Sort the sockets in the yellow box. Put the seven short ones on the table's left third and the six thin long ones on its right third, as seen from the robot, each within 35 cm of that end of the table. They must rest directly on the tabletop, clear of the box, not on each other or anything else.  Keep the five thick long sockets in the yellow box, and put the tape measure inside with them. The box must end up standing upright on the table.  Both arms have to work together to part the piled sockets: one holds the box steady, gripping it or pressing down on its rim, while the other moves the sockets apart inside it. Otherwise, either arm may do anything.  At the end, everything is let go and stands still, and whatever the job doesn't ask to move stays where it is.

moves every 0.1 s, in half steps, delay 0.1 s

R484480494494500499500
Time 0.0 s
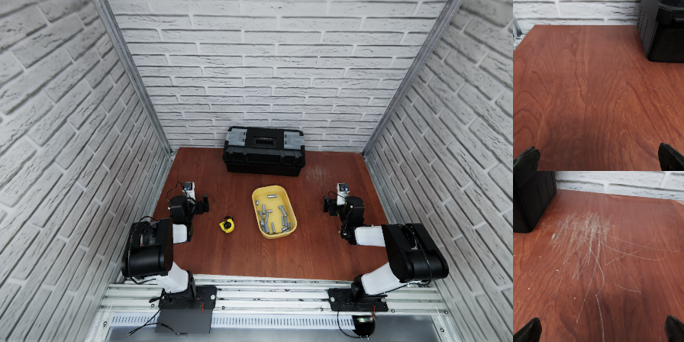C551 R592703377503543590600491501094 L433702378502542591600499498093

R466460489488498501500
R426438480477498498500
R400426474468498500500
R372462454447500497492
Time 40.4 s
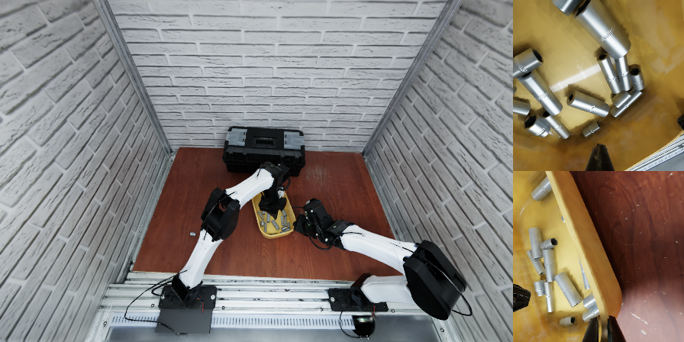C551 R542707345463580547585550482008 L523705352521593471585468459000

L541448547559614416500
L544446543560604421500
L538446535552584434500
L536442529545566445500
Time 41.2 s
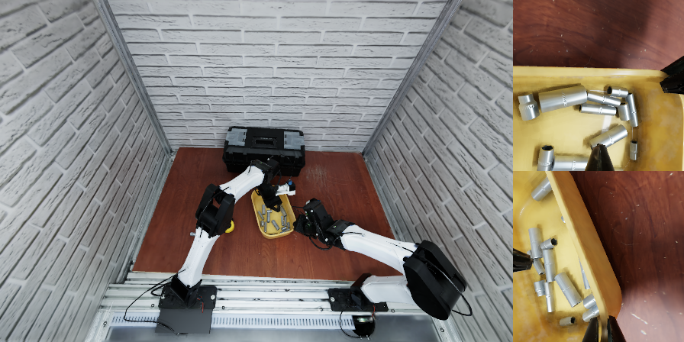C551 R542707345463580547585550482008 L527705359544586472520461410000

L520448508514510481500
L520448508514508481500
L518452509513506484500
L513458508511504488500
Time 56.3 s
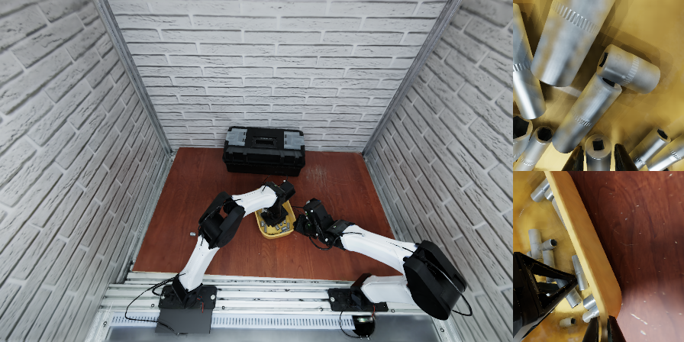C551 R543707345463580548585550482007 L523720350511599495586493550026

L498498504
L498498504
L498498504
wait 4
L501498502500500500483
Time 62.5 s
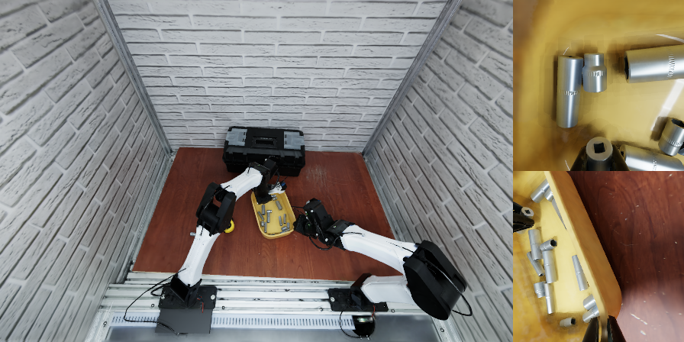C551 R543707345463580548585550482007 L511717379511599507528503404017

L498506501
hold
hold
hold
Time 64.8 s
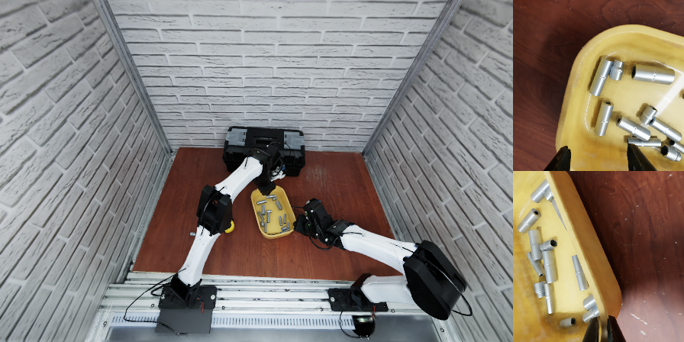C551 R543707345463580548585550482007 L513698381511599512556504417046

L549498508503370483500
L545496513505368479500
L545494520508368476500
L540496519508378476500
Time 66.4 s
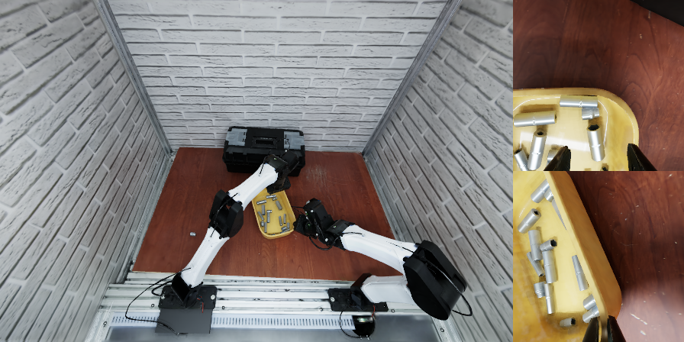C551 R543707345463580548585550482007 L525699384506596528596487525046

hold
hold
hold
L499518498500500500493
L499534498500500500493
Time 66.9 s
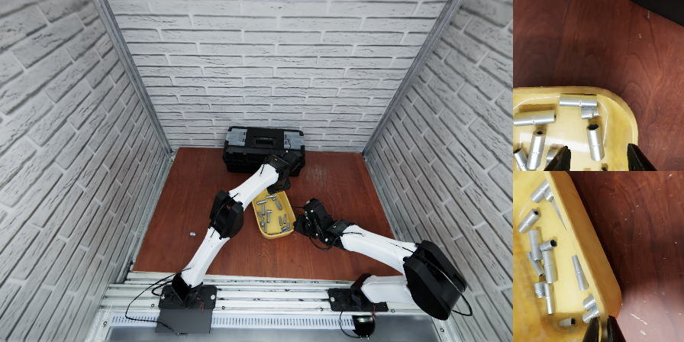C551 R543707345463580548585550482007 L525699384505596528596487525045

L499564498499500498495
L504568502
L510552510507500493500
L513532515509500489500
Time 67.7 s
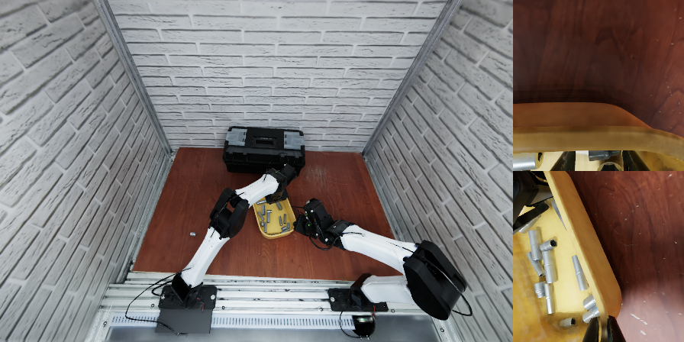C551 R543707345463580548585550482007 L524719382503597526596490525039

L504496507504500495500
L503500505504500495500
L502502503
L501504502
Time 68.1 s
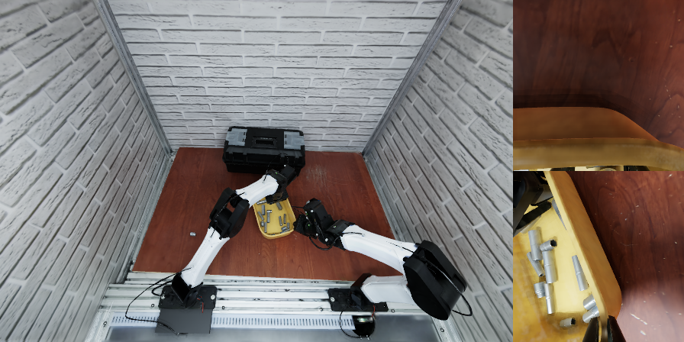C551 R543707345463580548585550482007 L525719383504596527596489525039

L501504502
L501504502
L501504502
L500504500
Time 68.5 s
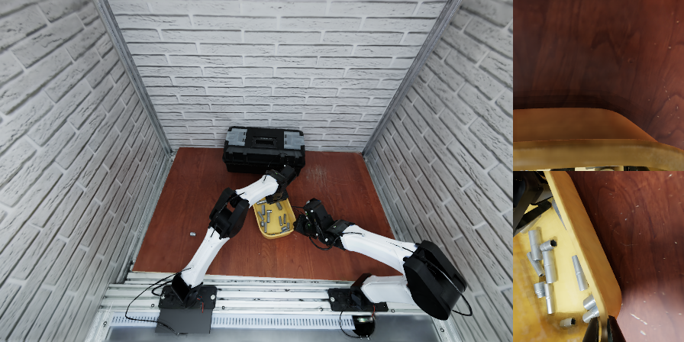C551 R543707345463580548585550482007 L525719383504596528596489525039

L500504500
L500504500
L502504499
L500504500
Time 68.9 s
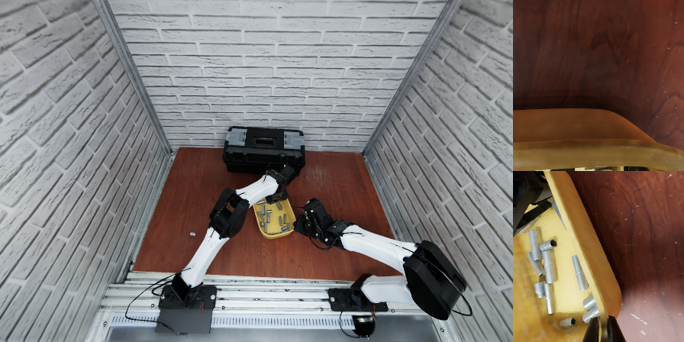C551 R543707345463580548585550482007 L525719383504596528596488525039

L500504500501500497478
L500504500501500497478
L502504499498500497488
L501502497498500497493
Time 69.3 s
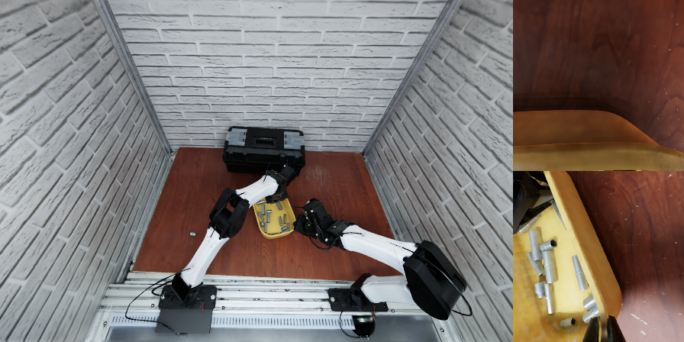C551 R543707345463580548585550482007 L525720384504596529596489525024

L502502496498500497494
L502502496498502497494
L502502496498502497504
L502502496498502497490
L504502495
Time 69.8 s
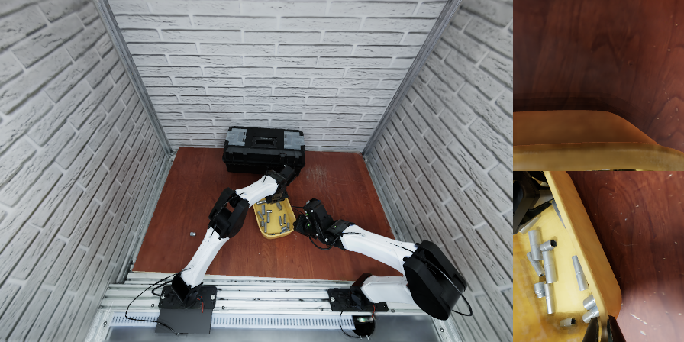C551 R543707345463580548585550482007 L525720384504596529596488525023

L504502495498502497504
L504502495
L502502496
L502502496
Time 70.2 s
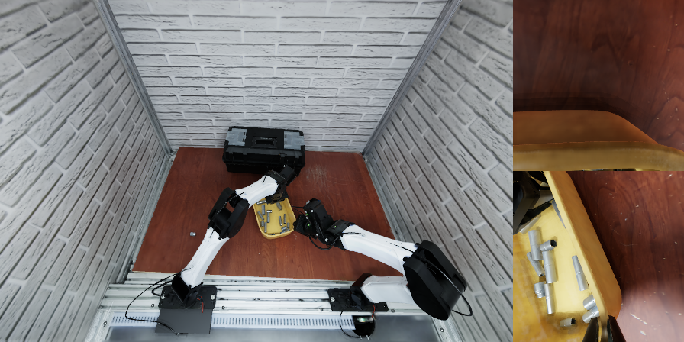C551 R543707345463580548585550482007 L525720384504596529596488525023

L504502495
R499502498497502499519 L504484495
R499502498497502499519 L504466495
R500484493498502501512 L502428496
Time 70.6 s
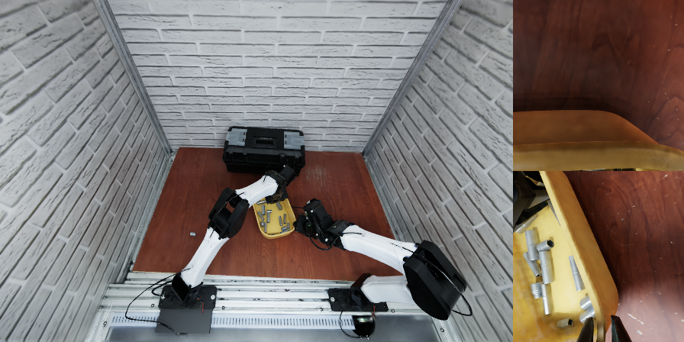C551 R544707345465581547586547482020 L525720384504596529596488525023

R496464491499500506500 L503388498
R500440483500500507500 L491360497
R502418482501500509500 L474358486
R493424493505500511516 L429394463492506503500
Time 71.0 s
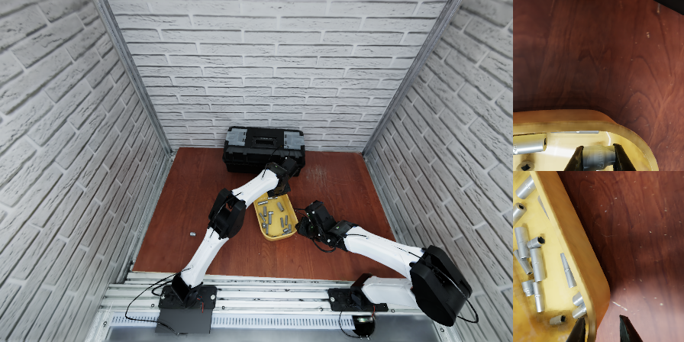C551 R547707340469584544588543479026 L527707385507595531596485525023

R481432511509500513516 L402410455494510502500
R460442534504496507509 L365426451497514499500
R444442550500490500500 L354438459502516496500
R416440579485478481500 L346450462507520493500
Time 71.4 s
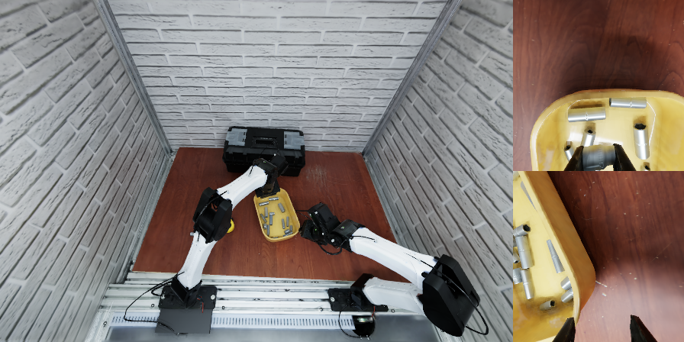C551 R550705337474589537591536477042 L509699377503597524597491524023

R403446592470468467500 L344458463510524490500
R392456595454458457500 L339462459510528490500
R401468582443454452500 L337462458512532489500
R427476549445460458500 L339462459513534491500
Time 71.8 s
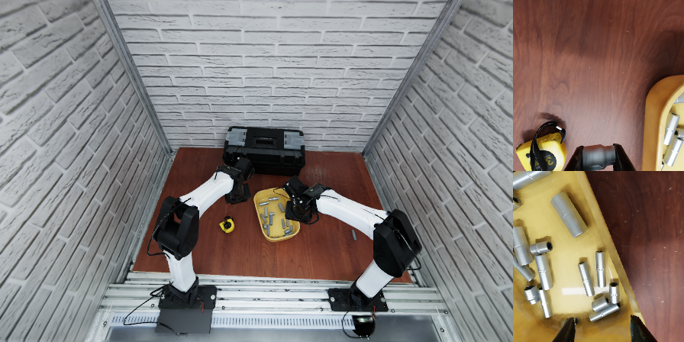C551 R537701352492599515599510487042 L480697367505598522598491520023

R451482521452466465500 L341468458512536492500
R482480488467480479500 L355480458511536495500
R490474482482490491500 L364494457509536496500
R492476484494498502500 L388526460507536496500
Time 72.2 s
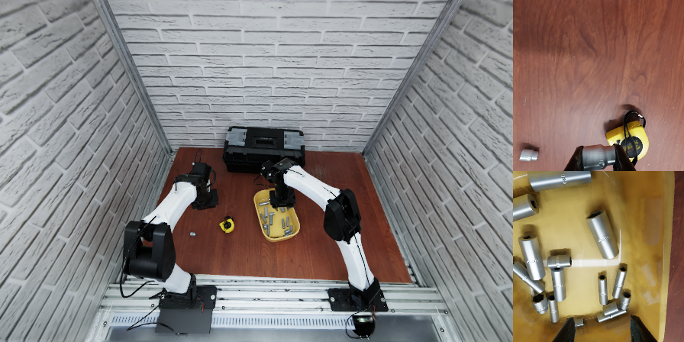C551 R531701359511599491599489504042 L450696360509597523598488513023

R478480500503500508500 L404550466508536494500
R467484512508502512500 L439570481511532495500
R464486517512502514500 L462576494514528495500
R465488516511504512500 L487560513515522497500
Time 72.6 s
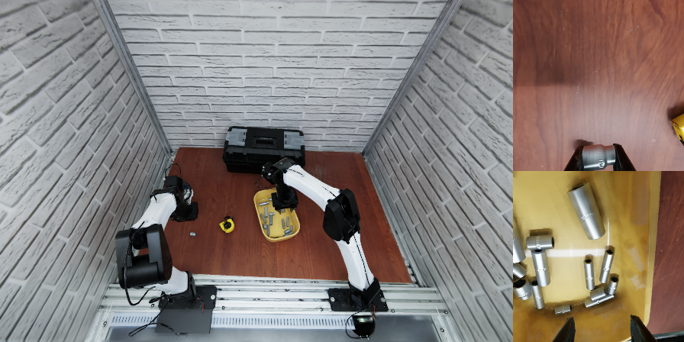C551 R533699356515598487599486507042 L433707351512597519599487505023

R473494514508504512500 L497546524515518497500
R479496512506504508500 L500526529515512497500
R487500509504504507500 L501518526515508497500
R492500506 L501512519509504496500
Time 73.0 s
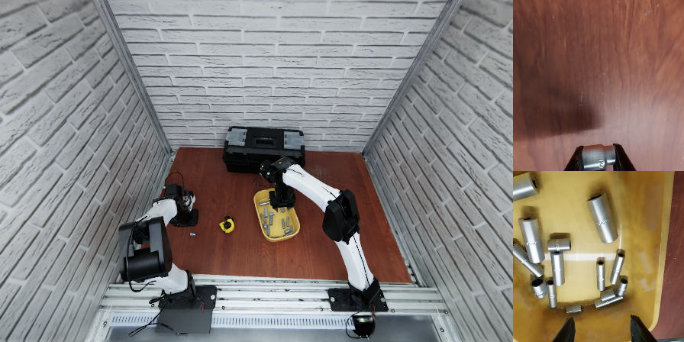C551 R529698357511599490599489506042 L432716351513597521599487498023

R497502502 L502512513507504496500
L502508513507504496500
L502506511507504496500
L503500508507504496500
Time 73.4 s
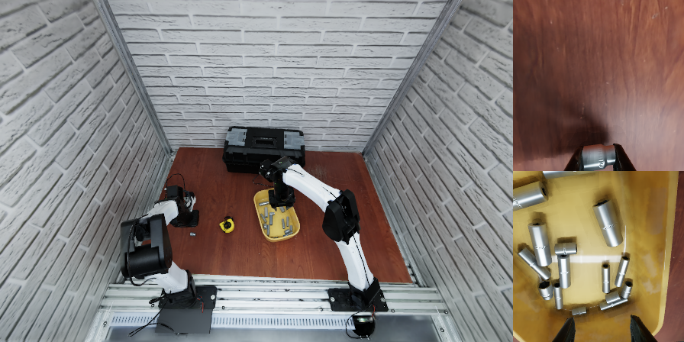C551 R528698358509599491600491505042 L432719352513597522599487497023

L503496508504502495500
L503494508504502495500
L503492508504502495500
L503492508504502495500
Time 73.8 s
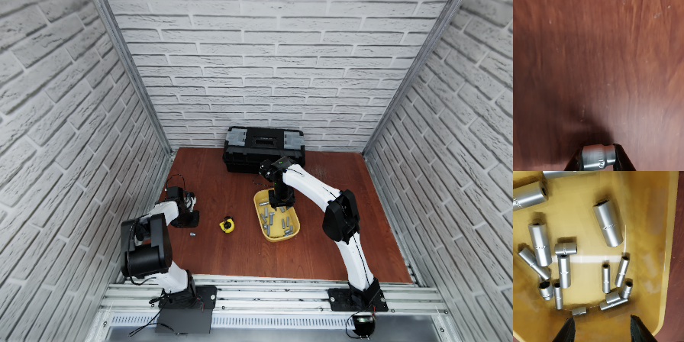C551 R528698358509599491600491505042 L432720352513596523599487497023

L504492507502502496500
L503494505
L502494506
L499494506
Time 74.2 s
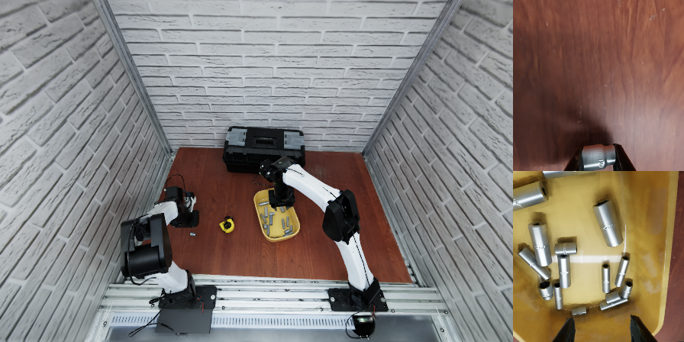C551 R528698358509599491600491505042 L433720353515596524599485496023

L499494506
L499496503
hold
L501502497
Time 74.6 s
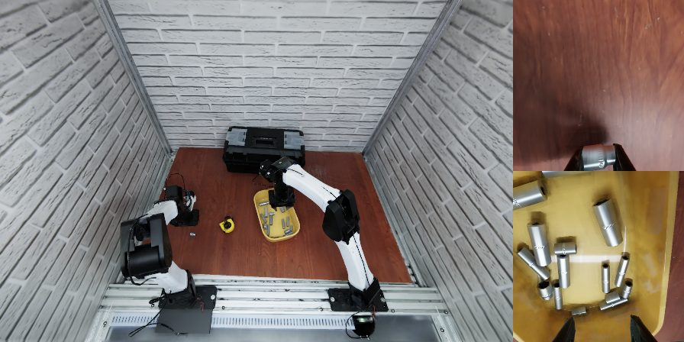C551 R528698358509599491599491505042 L432719354515596525599485496023

hold
hold
hold
hold
R506500494500498500479 L500500500500500500514
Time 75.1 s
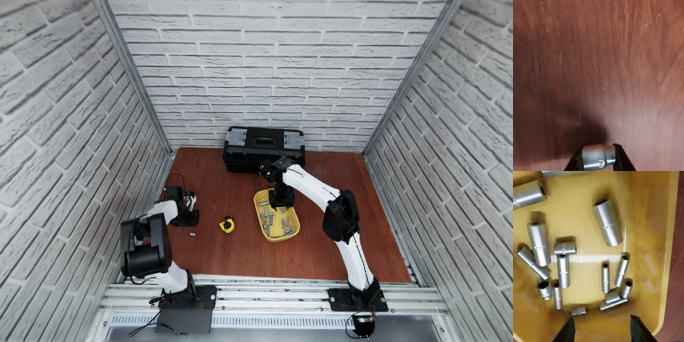C551 R529698358509599491599491505042 L433719353516596524599485496023

R509500489500498500479 L500500500500500500514
R514514481500496500489 L500500500500500500509
R512518482505494504500
R505536489508494509500
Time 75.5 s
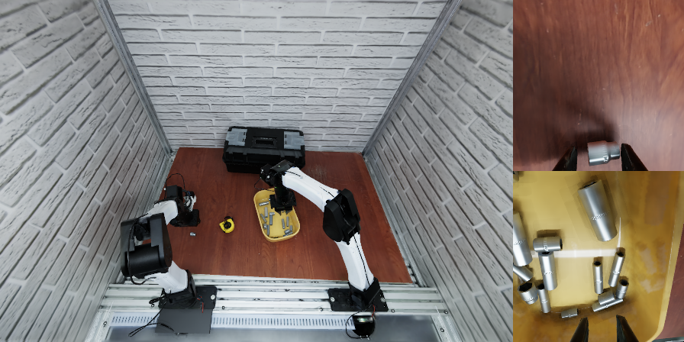C551 R532703354514598486599487505021 L433719353516596524599485496036

R495552503512494511500
R484554516513496513500
R479550522513496513500
R477532523513496513500
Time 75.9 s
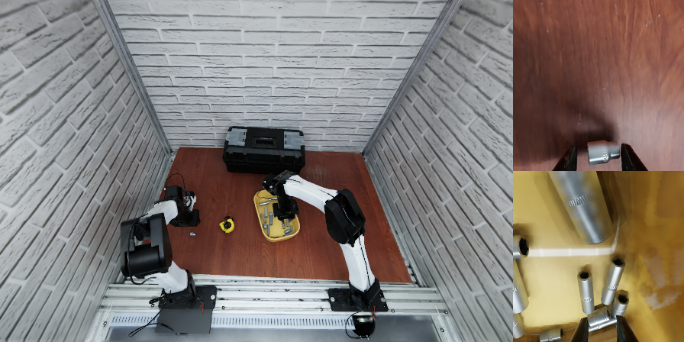C551 R535713351514598485599487507021 L433719353516596524599485496036

R480524521511496509500
R484518516507498507500
R486514512506498506500
R488516508505498504500
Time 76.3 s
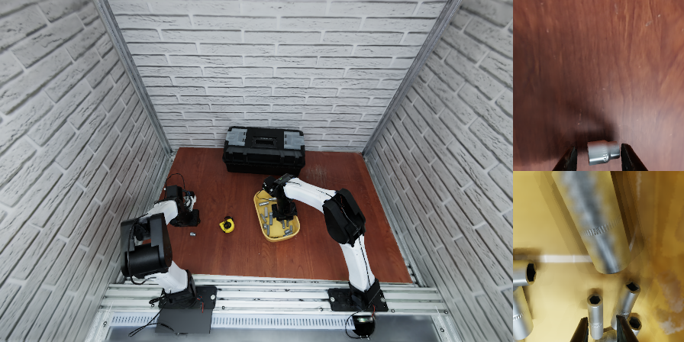C551 R533717352511599489599490507021 L433719353516596524599485496036

R492516506
R492514506
R492512506
R493510504
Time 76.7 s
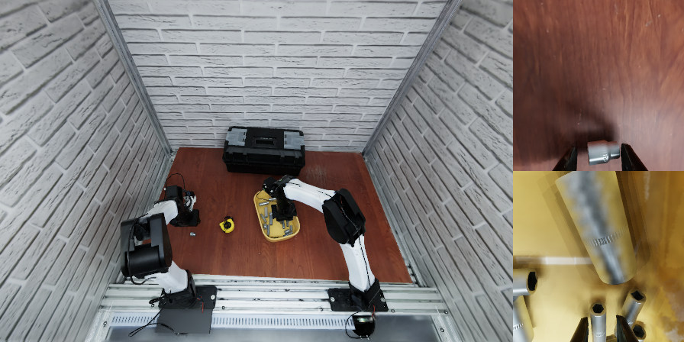C551 R533718353510599490599490507021 L433719353516596524599485496036

R495510503
R494510502
R494508502
R496508501
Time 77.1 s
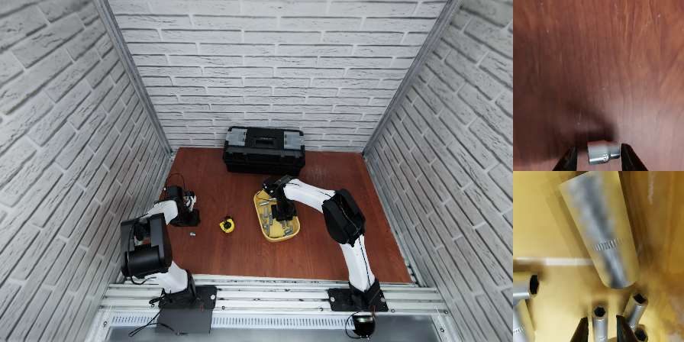C551 R532719353510599491599491507021 L433719353516596524599485496036

R498506501
R498506501
hold
hold
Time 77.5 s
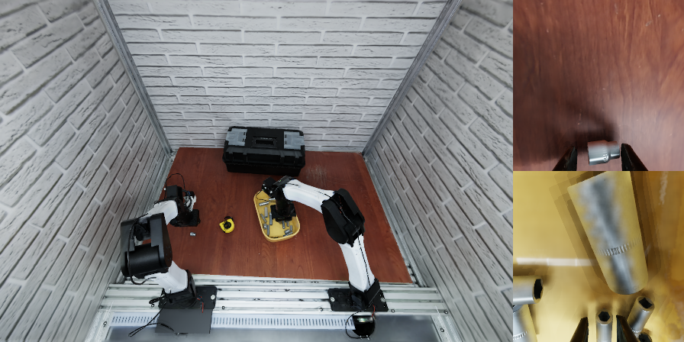C551 R532720353510599491599491507021 L433719353516596524599485496036

hold
hold
R500498500500500500486
R500498500500500500486
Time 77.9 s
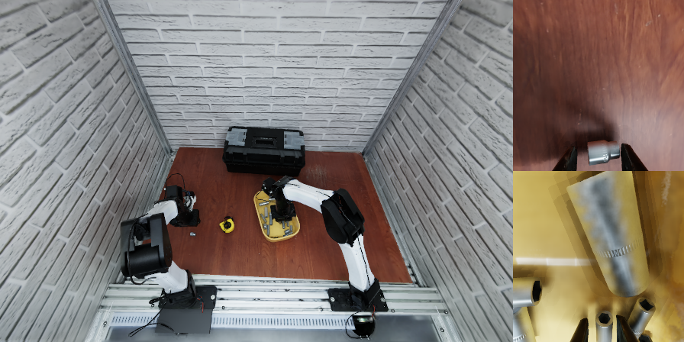C551 R532720353510599491599491507018 L433719353516596524599485496036

R501498502500500500493
hold
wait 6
R501482502 L500478500
R500464500 L500458500
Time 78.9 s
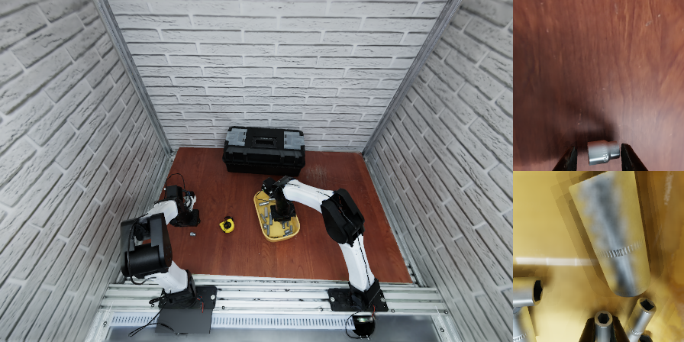C551 R532720353510599491599491508012 L433719353516596524599485496036

R500428500 L521418503502506503500
R502398499 L542386505503512505500
R506374498 L583378504506520508500
R512360492 L611394500501526512500
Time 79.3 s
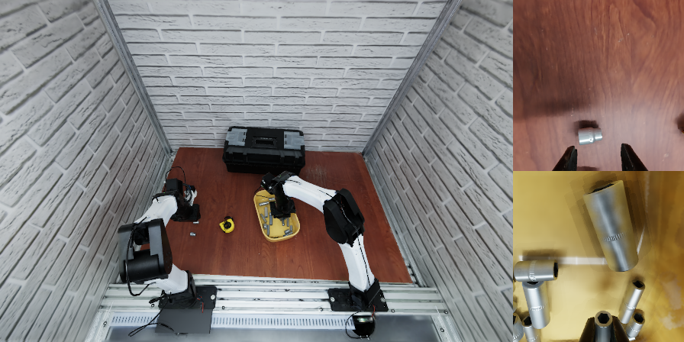C551 R531712355510599491599491508012 L436707356516595525599486491036

R544372490 L639442491496532515510
R574388488 L650476493493534519510
R619422490496504498490 L661496499496536522506
R649446503499506498490 L668506512497536524500
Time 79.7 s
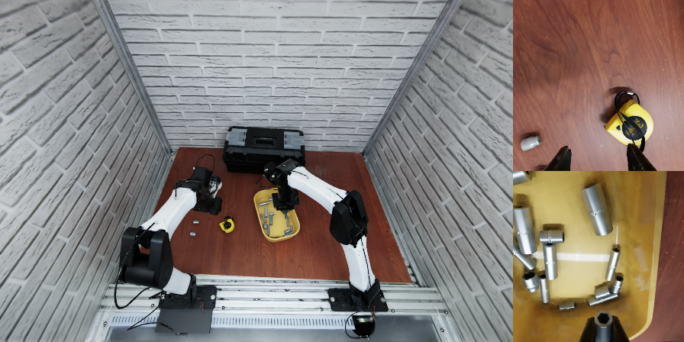C551 R536696355509599491599492508011 L466697357517596521593492463046

R676468507499506498504 L670504520501536523500
R685478513503504501500 L671500524506536523500
R687480519507500503500 L661498524506536523500
R688482525509498503490 L654498521505536521500
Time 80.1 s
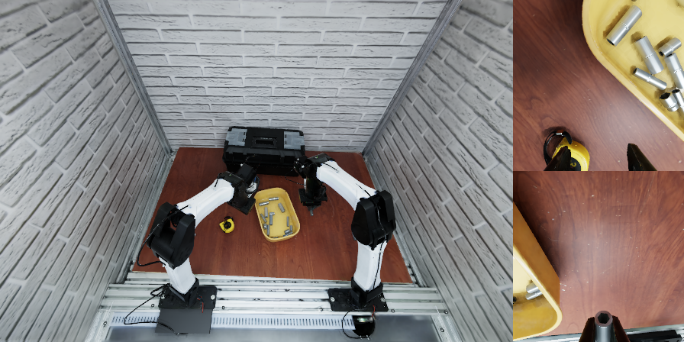C551 R563694356510598485600490501011 L494697359514598517582499442046

R679500526511494502490 L628502517503532519500
R671520524511492502504 L609504511502528521500
R647550521510490500500 L570508503501522519500
R627570523512490499500 L544508501500518517500
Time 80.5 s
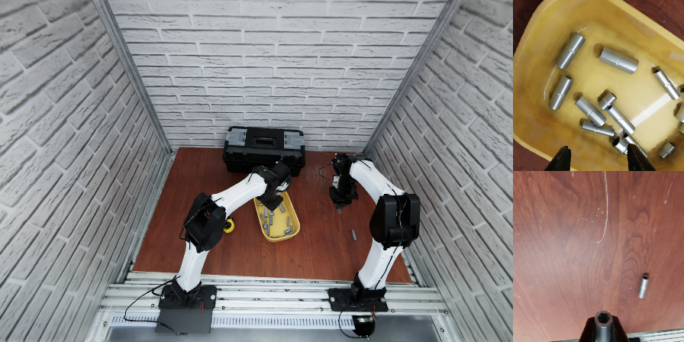C551 R596698359508599485600491495011 L521697364512598517569505428046

R589584524512490499490 L511508495500510514500
R560594525510490500490 L495504496501506512500
R530584523509492499504 L491504497501502509500
R513566520510494500500 L493502497503502508500
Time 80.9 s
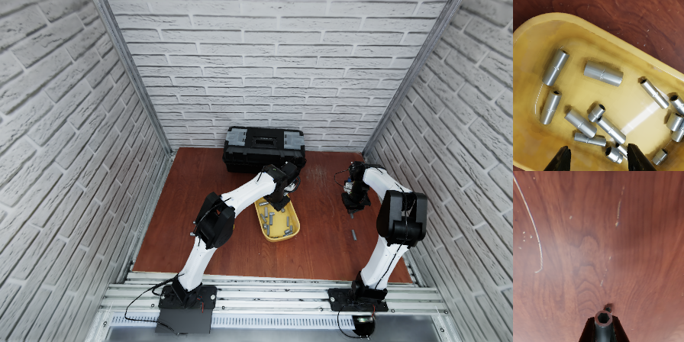C551 R607710359508599486600492498011 L523698363509598515566506425046

R506542520512498499500 L496502501504502507500
R506532515509500499490 L498502501503502505500
R505528511507500500490
R503528505504500499504
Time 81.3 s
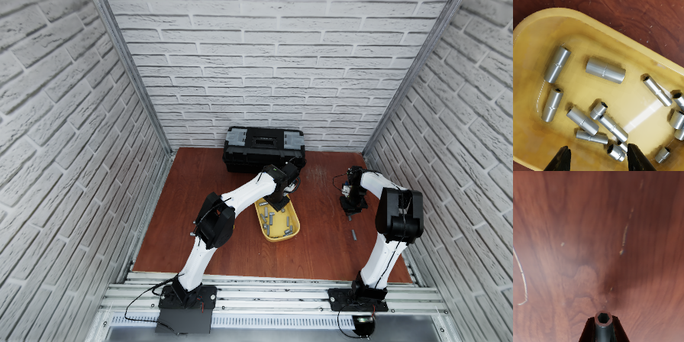C551 R608717361509599489600491500011 L523698363507598516565507425046

R504522502
R504516502
R504510502503502501490
R503508501
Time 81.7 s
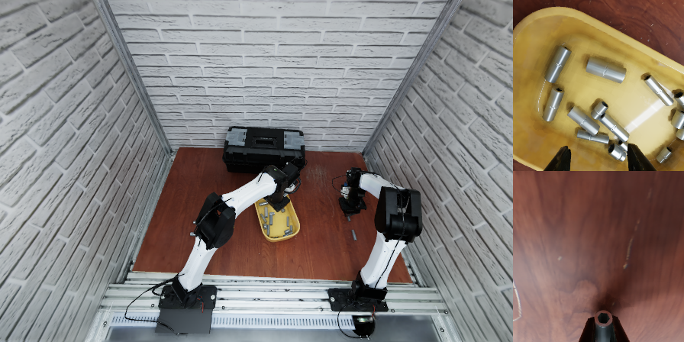C551 R608719362509599489600491500011 L523698363506598517565509424046

R503508498501502502504
R503506498
R502506496
R502504496500502500490
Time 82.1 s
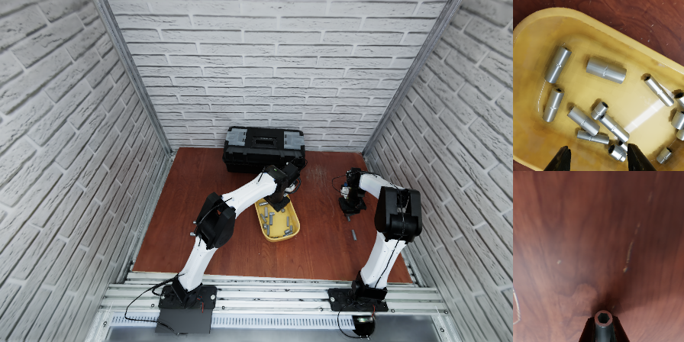C551 R608720362509599490600491500011 L523698363506598517565509424046

hold
R501500502501502502504
hold
hold
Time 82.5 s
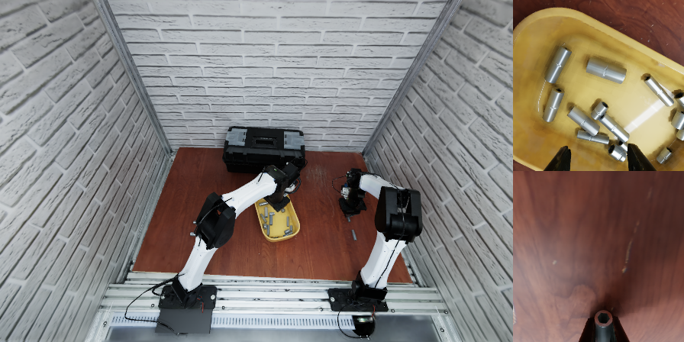C551 R609720362509599490600491500011 L523698363506598517565509424046

R497498499500500500490
hold
R497498499500500500504
R497500499500500500514 L500516500500502500492
